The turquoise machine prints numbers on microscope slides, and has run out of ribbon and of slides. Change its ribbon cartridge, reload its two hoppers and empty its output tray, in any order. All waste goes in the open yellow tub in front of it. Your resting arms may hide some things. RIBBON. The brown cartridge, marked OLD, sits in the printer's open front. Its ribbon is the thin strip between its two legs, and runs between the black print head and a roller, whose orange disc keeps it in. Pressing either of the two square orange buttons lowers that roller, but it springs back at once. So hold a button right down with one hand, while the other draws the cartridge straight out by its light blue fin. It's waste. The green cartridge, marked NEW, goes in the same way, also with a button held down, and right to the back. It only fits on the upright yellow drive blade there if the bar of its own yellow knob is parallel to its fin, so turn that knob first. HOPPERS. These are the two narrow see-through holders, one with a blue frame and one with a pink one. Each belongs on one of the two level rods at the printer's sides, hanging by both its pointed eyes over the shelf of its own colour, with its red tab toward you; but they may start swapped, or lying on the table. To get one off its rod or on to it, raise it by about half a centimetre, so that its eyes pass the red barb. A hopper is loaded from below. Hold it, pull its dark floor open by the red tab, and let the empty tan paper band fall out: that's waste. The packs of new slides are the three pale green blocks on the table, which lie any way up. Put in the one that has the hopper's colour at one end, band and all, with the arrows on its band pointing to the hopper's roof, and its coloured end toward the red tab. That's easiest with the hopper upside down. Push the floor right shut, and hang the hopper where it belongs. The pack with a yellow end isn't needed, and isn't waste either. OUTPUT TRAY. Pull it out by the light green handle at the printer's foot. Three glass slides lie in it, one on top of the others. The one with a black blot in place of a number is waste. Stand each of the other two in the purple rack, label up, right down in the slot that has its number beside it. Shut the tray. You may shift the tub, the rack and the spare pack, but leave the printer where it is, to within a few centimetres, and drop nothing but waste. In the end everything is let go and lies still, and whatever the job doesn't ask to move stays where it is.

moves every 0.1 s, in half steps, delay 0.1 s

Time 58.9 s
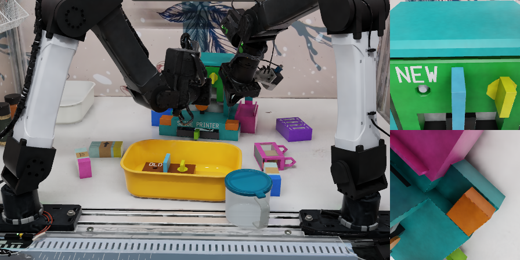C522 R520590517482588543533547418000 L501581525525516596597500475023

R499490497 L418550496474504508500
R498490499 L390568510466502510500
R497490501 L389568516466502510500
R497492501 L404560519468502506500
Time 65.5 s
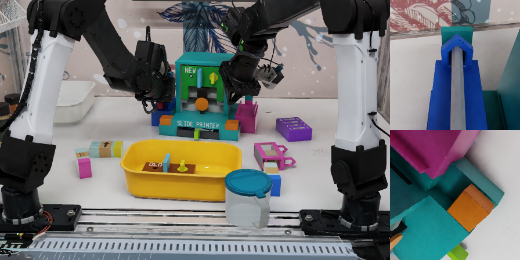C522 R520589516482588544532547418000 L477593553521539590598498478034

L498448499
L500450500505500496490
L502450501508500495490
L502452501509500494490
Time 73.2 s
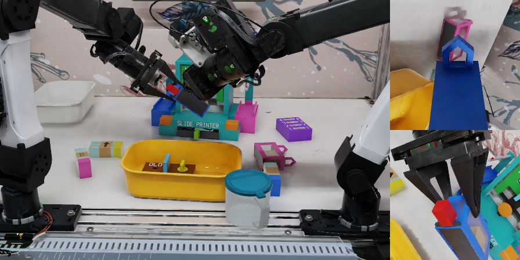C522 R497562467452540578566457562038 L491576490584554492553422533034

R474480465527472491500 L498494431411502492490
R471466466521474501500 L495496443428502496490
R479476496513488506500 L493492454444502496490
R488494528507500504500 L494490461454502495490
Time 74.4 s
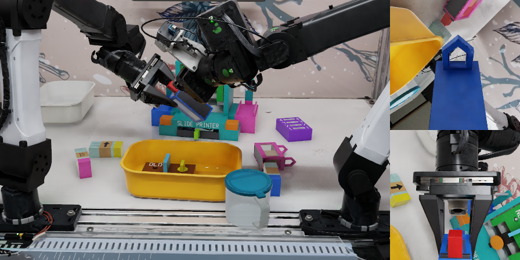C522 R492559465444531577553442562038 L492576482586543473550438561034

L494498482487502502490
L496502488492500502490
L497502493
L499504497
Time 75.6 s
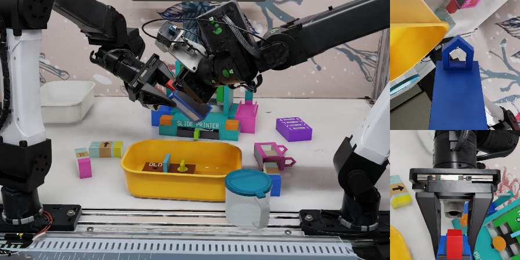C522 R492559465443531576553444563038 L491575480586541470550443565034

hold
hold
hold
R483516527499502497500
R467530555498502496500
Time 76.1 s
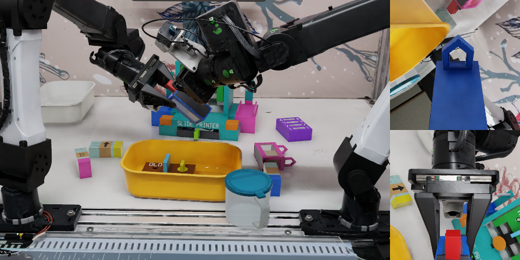C522 R492560465443531576554444563038 L491575480586541470550443565034

R468526548
R473502521
R465468507504490512500
R454460514505488515500
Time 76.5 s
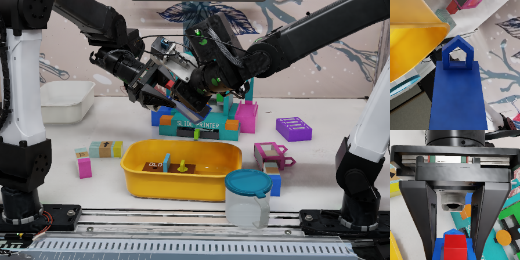C522 R490567473448536577553443562038 L491575480586541470550443565034

R459474522505492510500
R469488528504496505500
R478488517504498505500
R484486511
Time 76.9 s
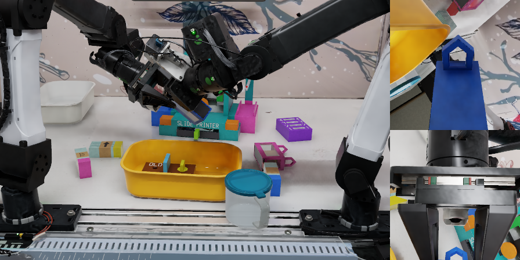C522 R486567475445534576553444563038 L491576480586542470550443565034

R489484507 L502496497
R490484505 L502496497
R491484504 L502496497
R491484504 L502496497
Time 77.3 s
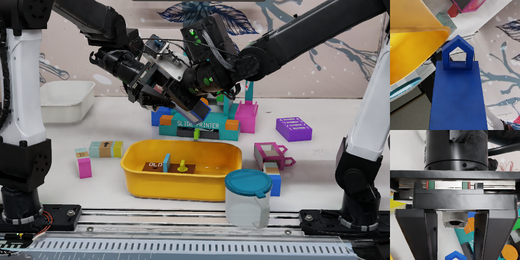C522 R485567476445534577554444563038 L491576480586542471550443565034

R491484504 L502496497
R492484502 L502496497
R493486500 L501496498
R496490500 L501496498
R497494498 L501496498
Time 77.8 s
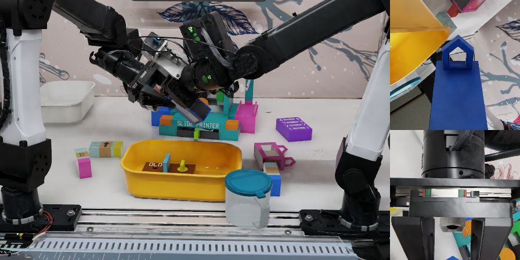C522 R485566477445533577554444563038 L491576480586542471550443565034

R498496499
R498496499
hold
hold
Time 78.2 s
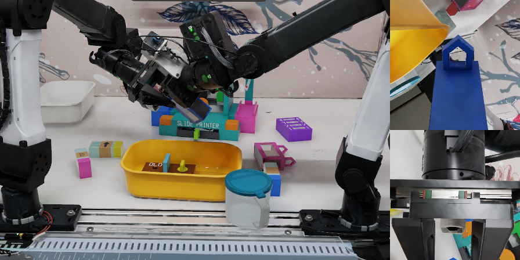C522 R484566477445533577553444563038 L491575480586542471550442565034

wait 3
R500500500500500500469
R500500500500500500469
R500500500500500500485
R498500499500500500494
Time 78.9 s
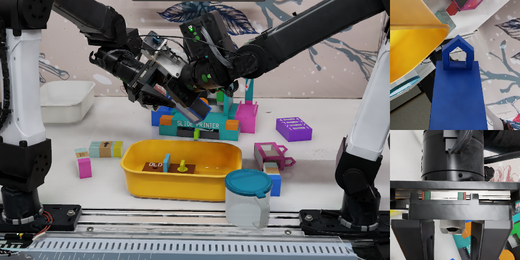C522 R484566477445533577554444563014 L491575480586542471550442565034

R498500499500500500494
R500500500500500500494
R492494502498502496490
R481488500497504493490
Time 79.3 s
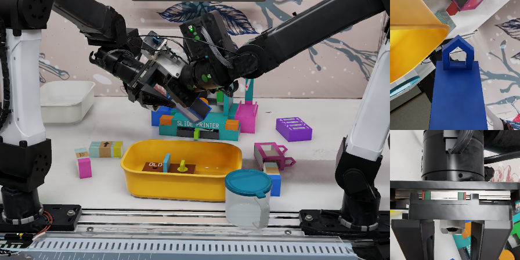C522 R484566477445533577554443563014 L491575480586542471550443565034

R464476501497504493490
R454466502 L500504500
R449464499 L501506498
R447464498498502499490 L501506498
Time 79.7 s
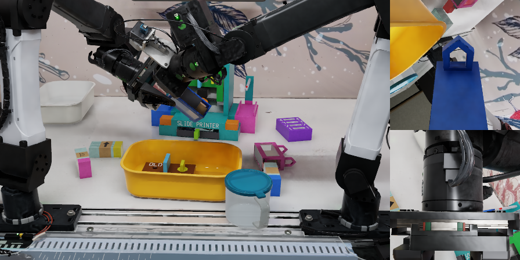C522 R478560477446535577552442563014 L491574480587540471549442565034

R444460499497500501490 L501508498
R440456498498498503490 L501508498
R442452495500498507490 L501508498
R445446494500496512490 L501510498501502506490
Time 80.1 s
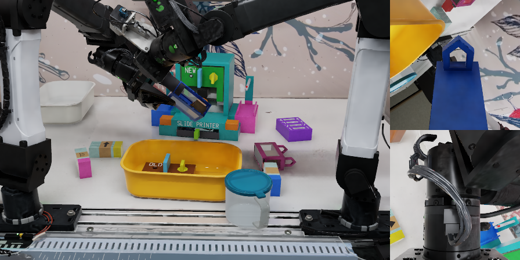C522 R470553478446535577552442563014 L491574481587539471548442565034

R449440495501496517490 L501510498501502506490
R447426498504496524490 L501514498502502508490
R451428496504496528490 L501518498503502511490
R455428493505494531490 L504520498502502513490
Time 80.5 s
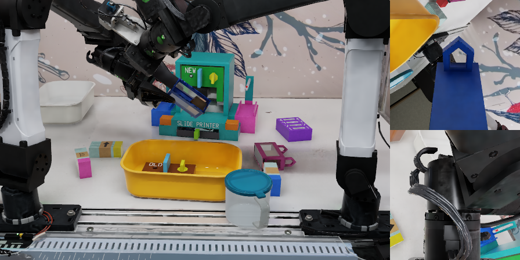C522 R467551478448538577550440563014 L491572481588537471546440565034

R458430493505494534490 L504524498502502513490
R458432493505494534490 L504526498502502513490
R459432491505494534490 L504526498501502514490
R459432491507494535490 L504526498501502514490
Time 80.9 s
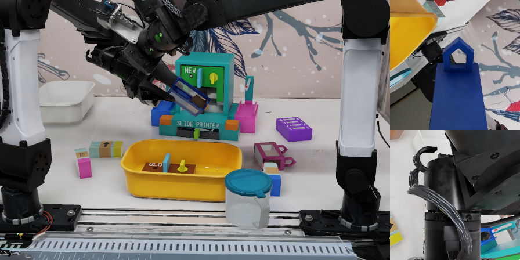C522 R467551479449539577549440563014 L491572481589536471546440565034

R459432491507494535490 L504526498501502514490
R459432491507494535490 L504526498502502513490
R490474494502500513539 L504526498502502513490
R521516496498508492539 L504526498502502513490
R531512477496504491528 L504524498502502513490
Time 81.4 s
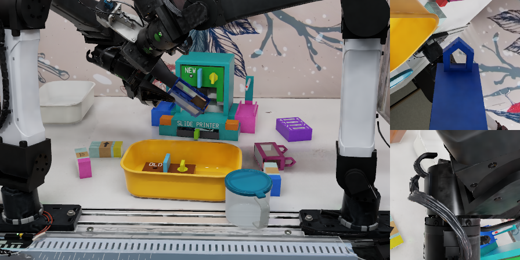C522 R466550479448538577550441563037 L491572480588538471547440565034

R541512457493500489500 L498518503500498507490
R544504443490498494500 L496512507
R551498440487500499500 L499508506
R560512452472504504500 L504502505524510484490
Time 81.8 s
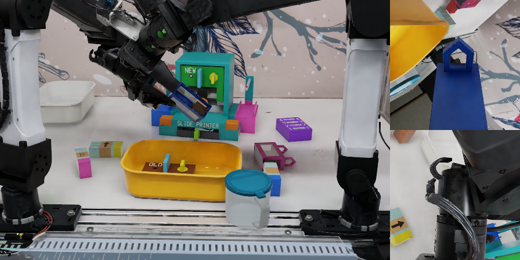C522 R467548472447540574548442566052 L491574480586542470550442564034

R563534461459506505500 L511496502549520469490
R591560474444514503500 L509502494561526465490
R617580481432520500500 L505502489567528464490
R646598488426530495500 L500496484565526470490
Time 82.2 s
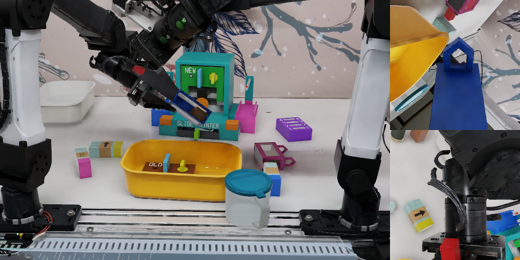C522 R475548467445548568553458573052 L491578480586541471550430551034

R658608487422538490500 L497488482566522472490
R660616476418544488500 L496482479565520479490
R661620467416548484500 L496482479563520482490
R656622460414556483500 L502482473559520484490
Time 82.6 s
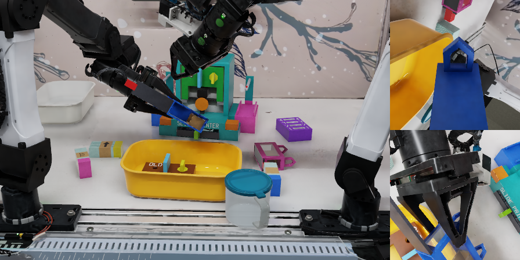C522 R496558468456569557568485572052 L490580476587541473547416527034

R652620455415562481500 L505482468556522485490
R643614447417566482500 L510486461552524485490
R637608441418570480500 L511488462547524484490
R630600434423570481500 L513504468538520488490
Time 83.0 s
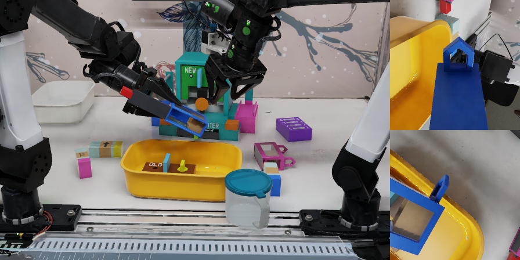C522 R515573467474589538587505549052 L490580471586543473545411505034

R622594431426570478500 L512518470531518491490
R608590430433562475500 L511514481530514490490
R593584433438556474500 L508504491532512489490
R572568443451542477500 L508500514541508490490
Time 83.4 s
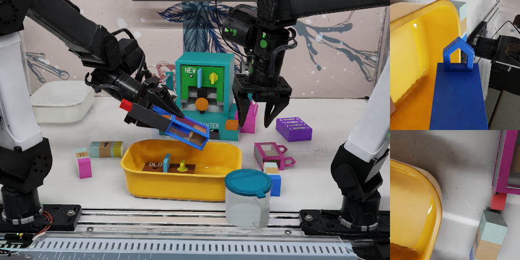C522 R530584462488598515599509514052 L491584465584544470544411494034

R559554454461530479500 L507504528550506491490
R543532461473516483500 L508504521571512492490
R536522464481508486500 L508502510587520492490
R533518462483504485500 L512494500601526492490
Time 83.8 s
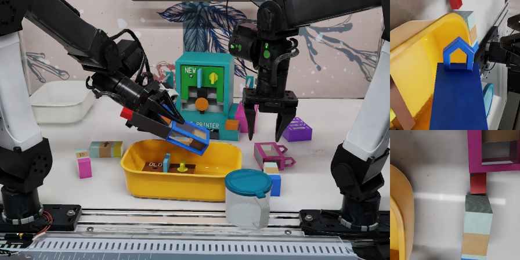C522 R534590461493600505600507499052 L491587466584549476544413476034

R535518463483504485500 L512490503610528490490
R534518464483504485500 L512490507613528492490
R534518464483502485500 L512490512615526493490
R529514468487502487500 L515486514616526491490
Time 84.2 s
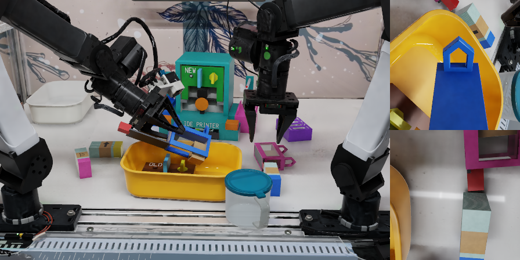C522 R534591460494600504600506498052 L492589463581556485538429440034

R521506478489502491500 L515482514617524489490
R513502487494502494500 L515484502601526489490
R506500494 L516486489584526488490
L514478499561518488490
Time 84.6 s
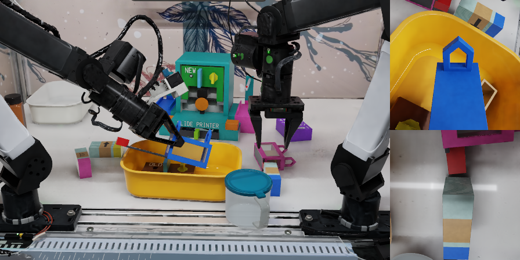C522 R538592456500600498600500496052 L492592458580560499524467409034

L514474511543508487490
L513466524532502487490
L514466523526500485490
L515468518522502488490
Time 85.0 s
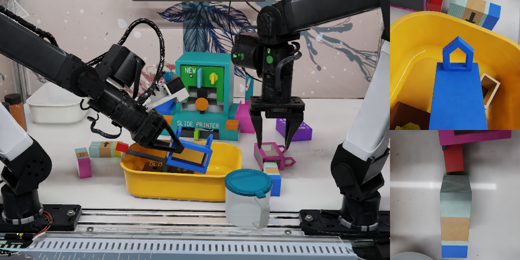C522 R538592456500600497600500496052 L492593457580560503518480404034

L513468517520500486490
L512470515516500489490
L511478509512500491490
L507488504506502494490
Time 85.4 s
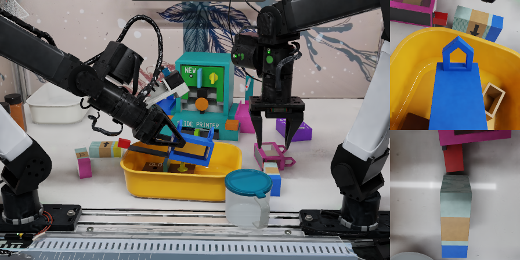C522 R538592456500600497600500496052 L493590459582556507518486403034

L503496502
hold
hold
L499504497
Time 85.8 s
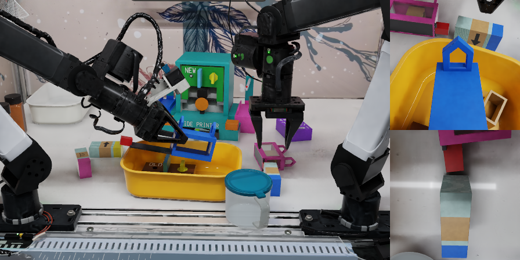C522 R538592456500600497600500496052 L494589459584554508517489402034

L499504497
L500504496
L500504496
L499504497
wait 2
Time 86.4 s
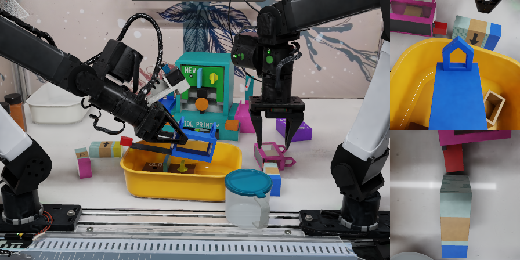C522 R538592456500600497600500496052 L494589459584554507516488402034

hold
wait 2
R501534498
R502568497
R502562497
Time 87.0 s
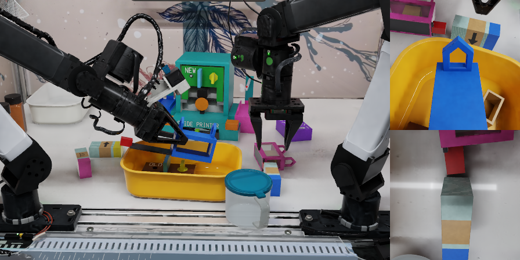C522 R538595456500600497600500496052 L494589459584554507516488402034

R496534507
R484524518509500508500
R483538516509500508500
R492548505505500503500
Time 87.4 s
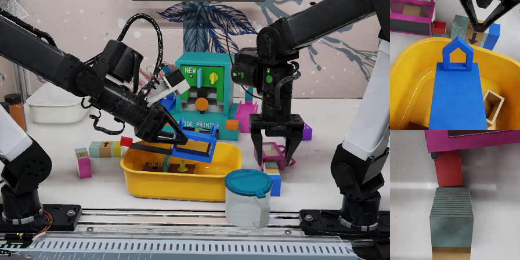C522 R539602455500600497600500496052 L494589459584554507516488402034

R497546501
R497526505
R494512506
R494502506
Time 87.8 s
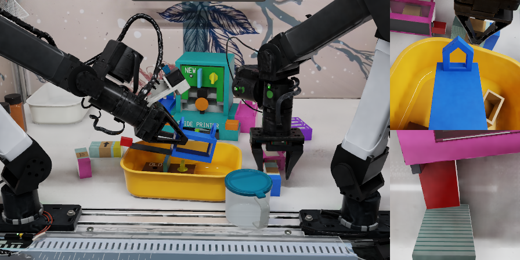C522 R539609455500600497600500496052 L494589459584554507516488402034

R496502502
R500502500
hold
hold
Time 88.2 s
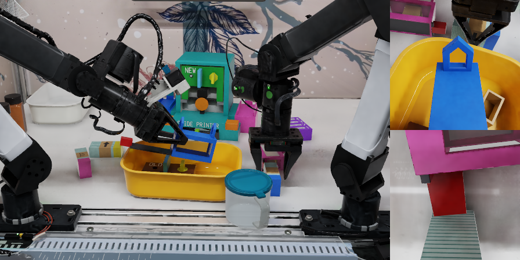C522 R539609455499600498600501495052 L494589459584554507516488402034

hold
hold
R500498500498498499463
R500498500500498500463
R498498499500498500480
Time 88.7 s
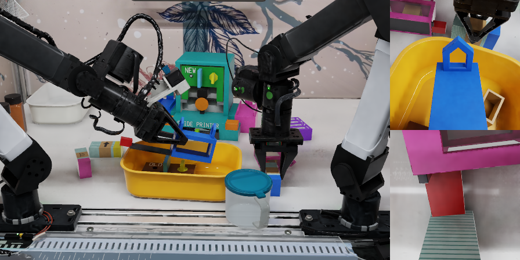C522 R539609455499600499600501495031 L494589459584554507516488402034

R500498500500498500490
R500498500500500500490
R500498500498500499490
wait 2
R505468491494502499490
R509438485490504496490
R505422489491510499490
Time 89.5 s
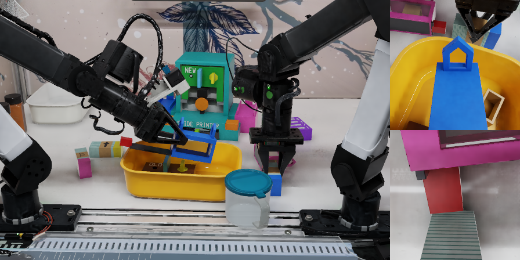C522 R539608455501600497600499495026 L494589459584555507516488402034

R496416495495514504490
R505432489492532502490 L499488494483494494490
R514446481485550498490 L497476489464490490490
R511440486482564498490 L487470490444482484490
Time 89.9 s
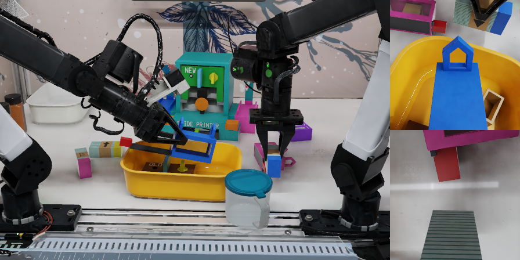C522 R539598455501600495599499489026 L494589459584554506517484403034

R503426495485574502490 L482462491434478481490
R474410515489566510490 L474452505427470474490
R454404528492556516490 L468446513420466470490
R428412538496536521490 L458452519417462468490
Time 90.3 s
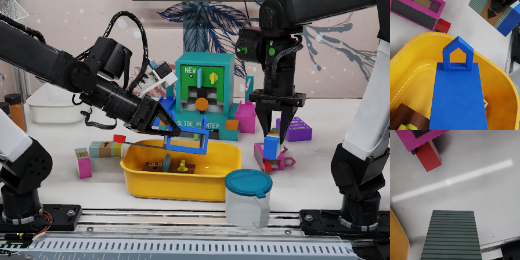C522 R537587457497600492591499459026 L489586461587549504529454416034

R407422544499522525490 L452460517414462468490
R394438536499512525490 L448474513412462467490
R384448528499506525490 L446480512411462469490
R381458521497506524490 L445486509412462467490
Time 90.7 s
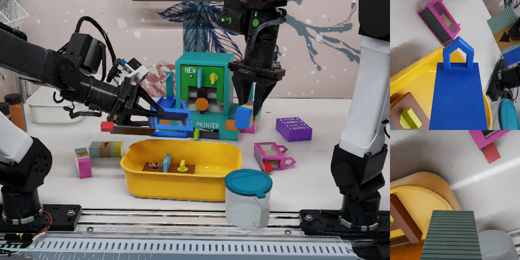C522 R524576466487599495586509450026 L480581468592538512538422451034

R379462522497510524490 L444486510412462467490
R378466524498516527490 L444488508414462464490
R378466524497522528490 L445488509415462462490
R378466526496526530490 L446488507419464460490
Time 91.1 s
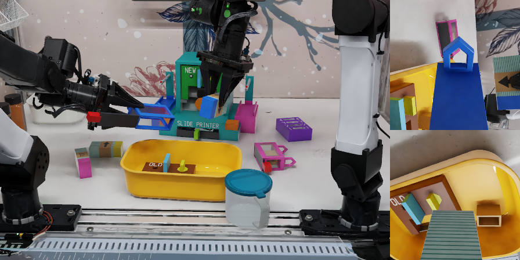C522 R506573469480598494584515448026 L469580473592530523532405496034

R378462531495528532490 L446486507421464456490
R374458533492528535490 L446488504423464453490
R373452535491528537490 L447490503425464450490
R369446534492526540490 L446492500424466444490
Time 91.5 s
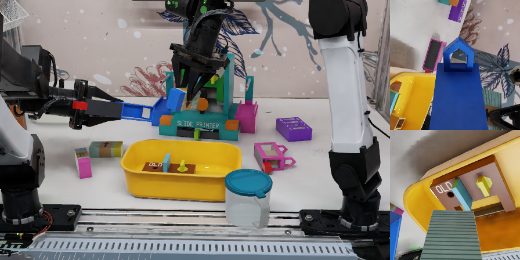C522 R490570473470595494576520438026 L458580478590523538508408537034

R366442535493522542490 L446494500423466441490
R364440534497518543490 L444494499427466439490
R366438535500516542490 L447498495431466437490
R381450530502514539490 L454500495438470441490
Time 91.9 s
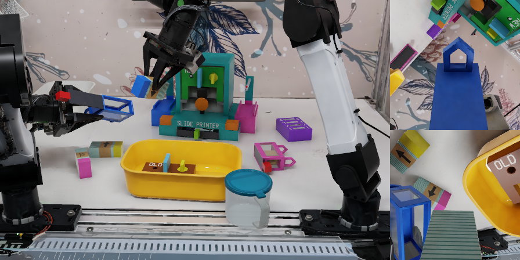C522 R472565478457590497565528430026 L447581480583517554473428564034

R396462528501514533490 L460496497446474446490
R415472523501512529490 L471488498464482459490
R423474526504510528490 L478488498475488468490
R430488518503504525490 L493492496485496479490
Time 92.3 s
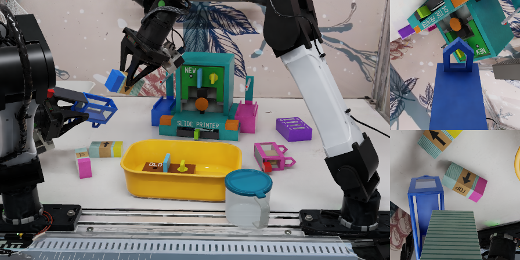C522 R460565481449586499558533425026 L438581482575513565447453571034

R434500511505500522490 L502492492489502484490
R444496510505498519490 L508492491494504487490
R457490509505498519490 L508492491495504490490
R469484509504498517490 L507492493498506492490
